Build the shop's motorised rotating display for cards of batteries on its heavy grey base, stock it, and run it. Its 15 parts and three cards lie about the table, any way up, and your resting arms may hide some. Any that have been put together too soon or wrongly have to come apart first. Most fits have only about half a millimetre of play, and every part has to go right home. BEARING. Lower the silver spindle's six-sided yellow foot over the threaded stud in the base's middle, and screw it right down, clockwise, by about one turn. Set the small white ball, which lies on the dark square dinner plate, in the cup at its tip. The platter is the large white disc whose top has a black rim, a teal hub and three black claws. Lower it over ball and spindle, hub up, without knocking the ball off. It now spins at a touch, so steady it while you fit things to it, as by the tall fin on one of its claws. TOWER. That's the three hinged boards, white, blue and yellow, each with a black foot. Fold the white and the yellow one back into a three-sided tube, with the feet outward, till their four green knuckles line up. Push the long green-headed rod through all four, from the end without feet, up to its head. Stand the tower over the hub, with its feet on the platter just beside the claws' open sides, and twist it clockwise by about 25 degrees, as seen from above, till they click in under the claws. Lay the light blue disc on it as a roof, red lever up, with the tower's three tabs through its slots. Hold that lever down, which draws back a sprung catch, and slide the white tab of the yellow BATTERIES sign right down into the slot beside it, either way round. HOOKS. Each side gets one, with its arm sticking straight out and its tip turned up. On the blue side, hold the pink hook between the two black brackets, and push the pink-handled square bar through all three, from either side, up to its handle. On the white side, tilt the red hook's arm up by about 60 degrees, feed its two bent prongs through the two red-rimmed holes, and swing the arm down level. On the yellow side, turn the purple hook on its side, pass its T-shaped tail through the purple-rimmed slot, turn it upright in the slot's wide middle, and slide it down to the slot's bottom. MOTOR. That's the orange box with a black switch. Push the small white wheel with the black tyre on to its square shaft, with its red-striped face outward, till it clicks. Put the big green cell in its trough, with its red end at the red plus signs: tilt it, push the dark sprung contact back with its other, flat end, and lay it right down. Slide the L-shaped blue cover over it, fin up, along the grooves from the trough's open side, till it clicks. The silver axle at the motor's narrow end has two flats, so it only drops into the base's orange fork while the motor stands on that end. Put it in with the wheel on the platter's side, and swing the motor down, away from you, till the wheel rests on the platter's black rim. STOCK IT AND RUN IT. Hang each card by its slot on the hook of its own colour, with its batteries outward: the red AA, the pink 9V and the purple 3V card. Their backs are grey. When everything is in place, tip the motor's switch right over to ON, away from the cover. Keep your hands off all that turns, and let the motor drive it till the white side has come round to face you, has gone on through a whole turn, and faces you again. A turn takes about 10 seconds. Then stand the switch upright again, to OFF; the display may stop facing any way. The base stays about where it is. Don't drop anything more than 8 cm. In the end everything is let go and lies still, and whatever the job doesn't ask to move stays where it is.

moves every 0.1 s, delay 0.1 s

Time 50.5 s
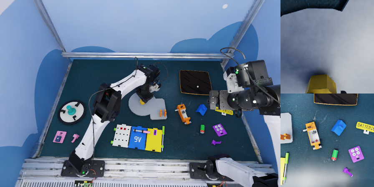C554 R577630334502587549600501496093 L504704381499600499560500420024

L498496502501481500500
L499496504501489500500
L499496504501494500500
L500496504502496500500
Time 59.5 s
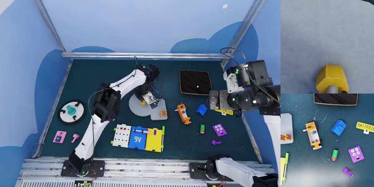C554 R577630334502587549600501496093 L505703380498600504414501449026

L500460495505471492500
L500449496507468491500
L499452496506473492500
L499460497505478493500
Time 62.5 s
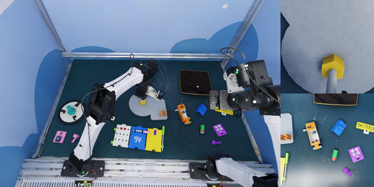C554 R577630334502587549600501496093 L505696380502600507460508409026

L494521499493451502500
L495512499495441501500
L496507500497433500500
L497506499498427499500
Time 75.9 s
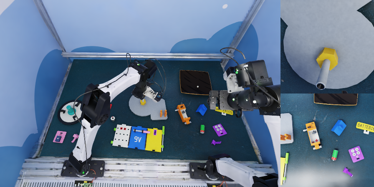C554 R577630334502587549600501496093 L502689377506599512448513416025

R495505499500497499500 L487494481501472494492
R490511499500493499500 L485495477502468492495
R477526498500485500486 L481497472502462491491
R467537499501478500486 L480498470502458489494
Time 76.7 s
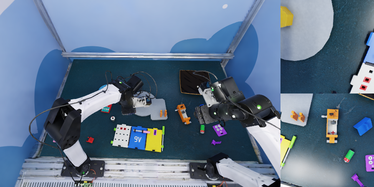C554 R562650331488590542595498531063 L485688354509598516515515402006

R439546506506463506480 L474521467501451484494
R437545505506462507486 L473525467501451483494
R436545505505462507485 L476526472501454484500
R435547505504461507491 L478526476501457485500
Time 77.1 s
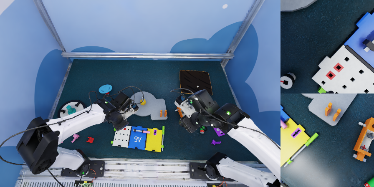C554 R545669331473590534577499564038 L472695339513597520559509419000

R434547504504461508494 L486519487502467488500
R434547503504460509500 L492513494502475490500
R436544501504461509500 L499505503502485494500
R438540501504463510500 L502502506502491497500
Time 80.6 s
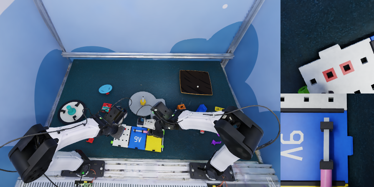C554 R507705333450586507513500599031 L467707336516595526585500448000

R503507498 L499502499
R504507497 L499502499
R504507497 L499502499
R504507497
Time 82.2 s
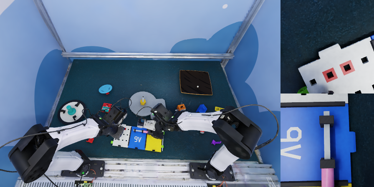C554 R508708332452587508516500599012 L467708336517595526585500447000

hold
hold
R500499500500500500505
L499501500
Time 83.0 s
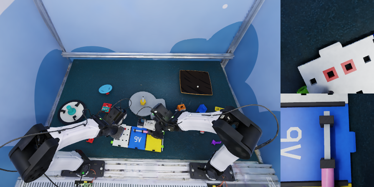C554 R508708332451587508516500599012 L467709335516595526585500448000

L501504502
L501504501
L500504500
L500504500
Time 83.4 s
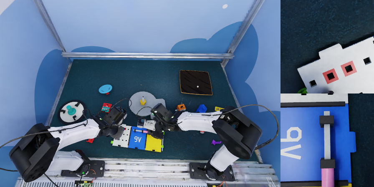C554 R508708332451587508516500599012 L467709336516595527585500448000

L500504500
L500504500
L500504500
L500504499
L500504499
L500504499
L499504499
L499504499
L499504499
L499504499
L499504499
R501499501 L499504499
R503499502 L499504499
R506500502 L499504499
R508500501 L499504499
R511500499 L499504499
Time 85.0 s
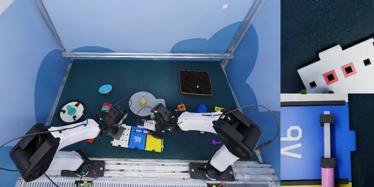C554 R509707332452587508516500599012 L467709336517595527585500448000

R513500499 L499504499
R513501498 L499504498
R513501498 L498504497
R512501498 L498504497
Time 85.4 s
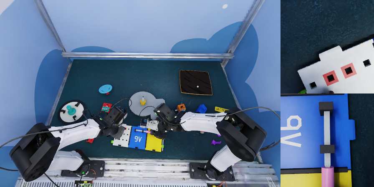C554 R512707332453588508517500599012 L468709337517594528585500448000

R512501498 L497504497
R512501497 L497504496
R512501497 L497504496
R512501497 L497504496
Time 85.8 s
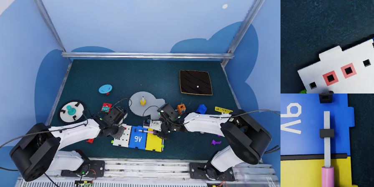C554 R516707331453588508517500599012 L468709337517594528585500448000

R512501497 L497504496
R511501497 L497504496
R510501497 L497504496
R508501498 L497504496
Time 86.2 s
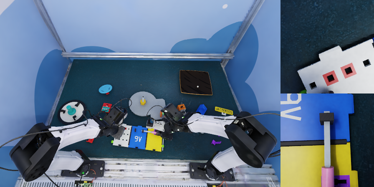C554 R520707331453588508517500599012 L468709337517594528585500448000

R508501498 L497504496
R508501497 L497504496
R506501497 L497504496
R504501497 L497504496
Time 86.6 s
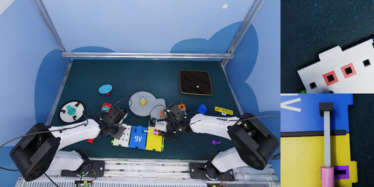C554 R523707331453588508517500599012 L468709337518594528585500448000

R503503497 L497504496
R503503496 L497504496
R503503496 L497504496
R502503496 L497504496
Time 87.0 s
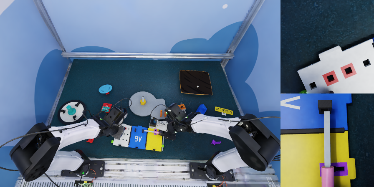C554 R523707331453588509517499599012 L468709337518594528585500448000

R502503496 L497504496
R501503497 L497504496
R500502498 L497504496
L497504496
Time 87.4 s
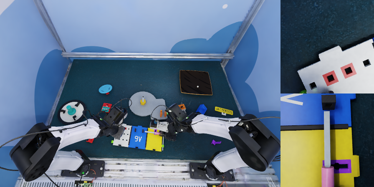C554 R524707330452588507516500599012 L468709337518594528585500448000

L497504496
L497504496
L497504496
L497504496
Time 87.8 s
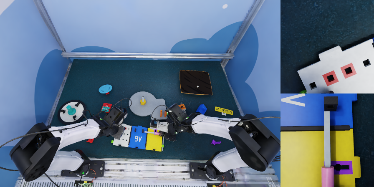C554 R524707330451587507515500599012 L468709337518594528585500448000

L497504496
L497504496
L497504496
R501496500 L497500496
R502492500 L497495496
R505479504500501499500 L492486498499497501514
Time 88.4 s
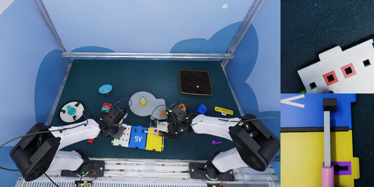C554 R524707330451587507515500599012 L468709337518594528585500448000

R506466508500502500500 L487477500499493501506
R509451521501504499500 L475472507501482501505
R512444528500506499500 L466470518504473500500
R520446535499507497500 L453474523505463501512
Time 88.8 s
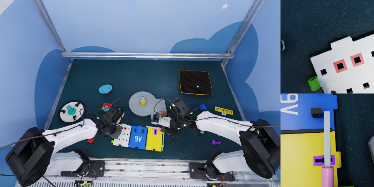C554 R526697335451586512520498598012 L463705337514595528589501455006

R527451536497508496500 L445477524505457502509
R535465538495509495500 L441478525506453502514
R539479540494510494500 L439476527507451502510
R545496540493510494500 L438476528508451502515
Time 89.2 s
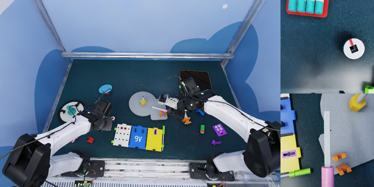C554 R535680352453586521532495595012 L446702344497594534600504498023

R548504541494510495500 L438477528508450503510
R549512539495509496500 L438478526508451503511
R548518538497508497500 L438478526508450504506
R546530533497507498500 L437477525508450504500
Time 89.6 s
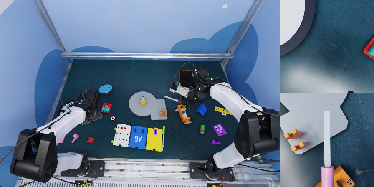C554 R552682366461589523546498589012 L426698352478592532588505548039

R544538531499506499500 L436477525508450504500
R539541529500505499500 L440478521508452504500
R535542527502504499500 L444479518507455504500
R524533519502502500500 L458482510505466504500
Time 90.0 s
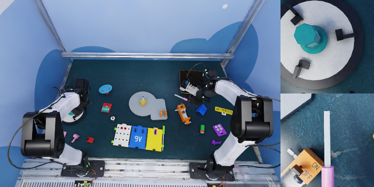C554 R568695375465591523555500583012 L408694362461589523554502584041

R516524513502501500500 L470484504503475503500
R506513507 L483487498501485503500
R500506503 L490489497500491502500
R498505499 L493490496500495502500
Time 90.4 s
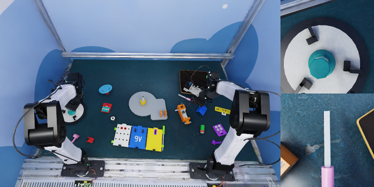C554 R575701379466590527557497582012 L400692365456588516532499595041

R498506497 L494490497500496502500
R498506496497499501500 L494489498500497503500
R498506496497499501500 L494489498499498503500
R498505496497500501500 L495491499
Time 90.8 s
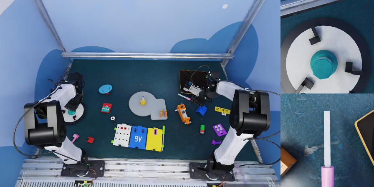C554 R574701380466590527557497582012 L399692364455588515529499596041

R499503497 L496494499
R499501498 L498497499
R499501498 L500498499
hold
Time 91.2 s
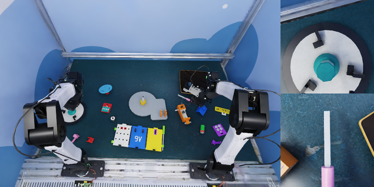C554 R574702379465590526556498583012 L398690364453587513528501596041

L501498501
L501498502
L501498502
hold
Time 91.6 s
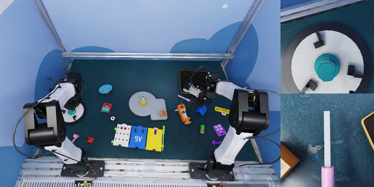C554 R574703379465590525556499583012 L398690364453587513528501596041

hold
R500502501
R500505502
R500510502
R500513502
R500514502
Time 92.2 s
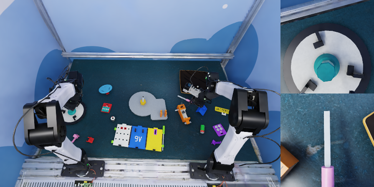C554 R574704379465591524557500582012 L398690364453587513528501596041

R500513501
R500511502
R500510502
R500509501
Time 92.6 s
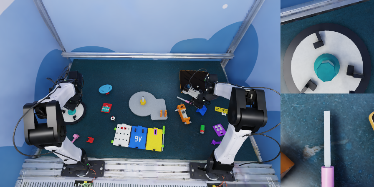C554 R574708379465591524557500582012 L398690364453587513528501596041

R500510500
R500508500
R501507501
R501506500
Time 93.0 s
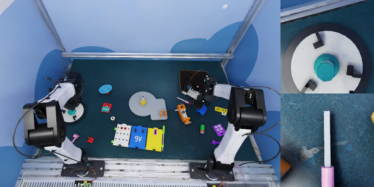C554 R574709379465590525557499582012 L398690364453587513528500596041

R501506499
R501506498
R501506498
R501506498
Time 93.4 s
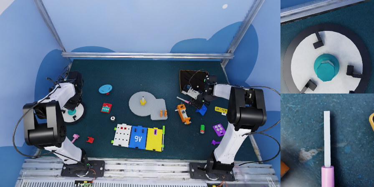C554 R574709380465590526557499582012 L398690364453587513528500596041

R501506497
R502506497
R502506496
R502506496
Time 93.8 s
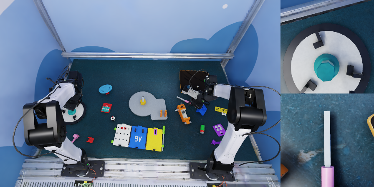C554 R574709380464589527557498582012 L398690364453587513528500596041

R503506496
R503506496498500497500
R503506496498500497500
R503506496498500497500
R503506496498500497507
R503506496498500497500
R503506496498500497500
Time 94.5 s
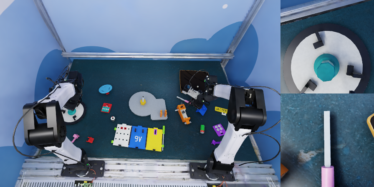C554 R574709380463589527557498582012 L398690364453587513528500596041

R503506496498500497500
R503506496498500497500
R503506496498500497514
R503506496498500497512
R503506495498500498507
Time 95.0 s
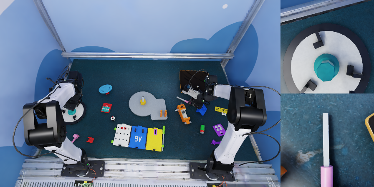C554 R574709381464589528557497582020 L398690364453587513528500596041

R502506493497500498500
R502506493497500498500
R502505493497500498500
R501505493497500498500
R501505493497500498500
R501505493497500498500
R501505493497500498500
R501505493497500498500
R501504493497500499500
R502502494497500499500
R503496493
R505489493498500500500
R508480491
R510472489498500500500
R510469491
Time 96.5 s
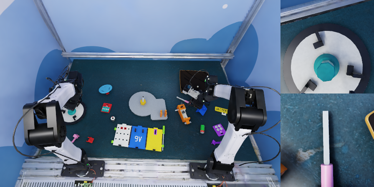C554 R575709379464590526557499582024 L398690364453587513528500596041

R508465499504499500500
R505467507507498500500
R503470511508498500500
R502472513508498500500
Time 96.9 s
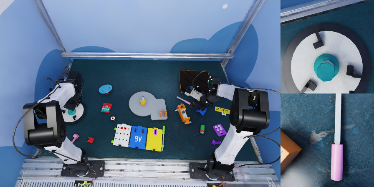C554 R577707374464591521558504582024 L398690364453587513528500596041

R502473515509499500500
R502473516509499500500
R502473516510499500500
R501476514509499500500
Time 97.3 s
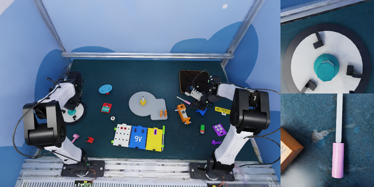C554 R577706375464591521557503582024 L398690364453587513528500596041

R500484509506499501500
R499494504
hold
R498502499
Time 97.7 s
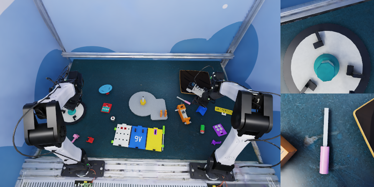C554 R578700378465590527557497582024 L398690364453587513528500596041

R497502499
R498502499
R499502499
R499502499
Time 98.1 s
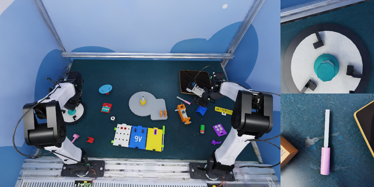C554 R577700378464589527556498583024 L398690364453587513528500596041

R500502499
R500502499
R500502499
R500502499
R500500502498502499500
R500498505498505499500
R505492514496513498500
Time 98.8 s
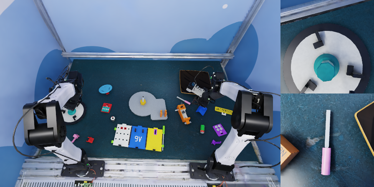C554 R577700378463589527557498582024 L398690364453587513528500596041

R511487522494522497500
R516485531491531495500
R519487534488538494500
R521494534485543494500
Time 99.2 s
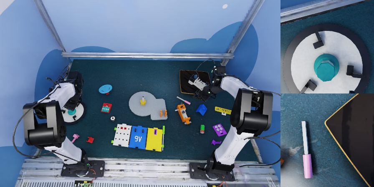C554 R580694386469590531571500570024 L398690364453587513528500596041

R524500533484547493500
R525508531483548493505
R525513530484548493505
R524517526485545493500
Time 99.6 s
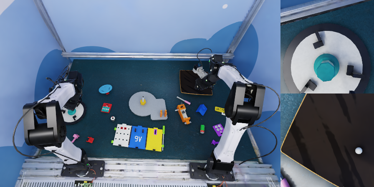C554 R587692400484595529593505535027 L398690364453587513528500596041

R522519522486541493500
R518516513489532493500
R513513506491524494500
R509508498494515494500
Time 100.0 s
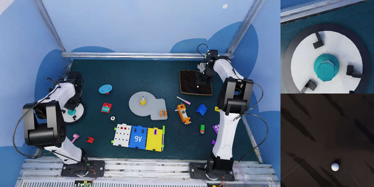C554 R592697409495598521600505500028 L398690364453587513528500596041

R506504498497509495500
R505502498498505495500
R504502500499504495500
R503502501499503495500
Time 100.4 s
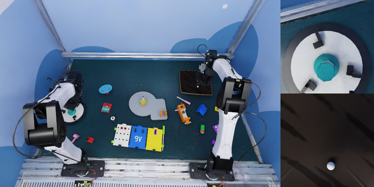C554 R593698408498598517600504491028 L398690364453587513528500596041

R503501502500502495500
R503501502500501496500
R503502501
R503502501
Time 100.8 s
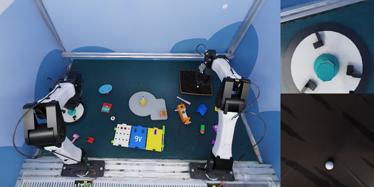C554 R594698408501599517599501490028 L398690364453587513528500596041

R501501501
hold
hold
hold
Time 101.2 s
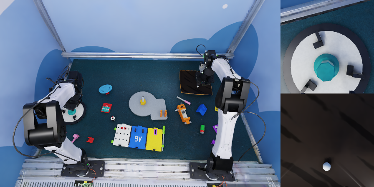C554 R594699408503599516599499489028 L398690364453587513528500596041

R499502501
R499504502
R500510504
R500514506
R500512506
R500510506
R500507506
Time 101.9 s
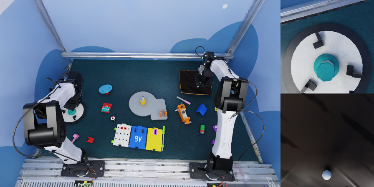C554 R594703408502599515599499489028 L398690364453587513528500596041

R500507507
R500507506
R500508505
R500507504
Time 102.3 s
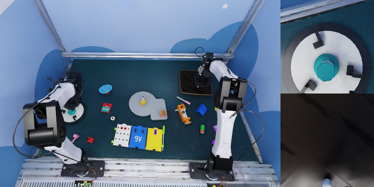C554 R594705410503599516599499489028 L398690364453587513528500596041

R500506504
R500505503
R500504502
R500503501
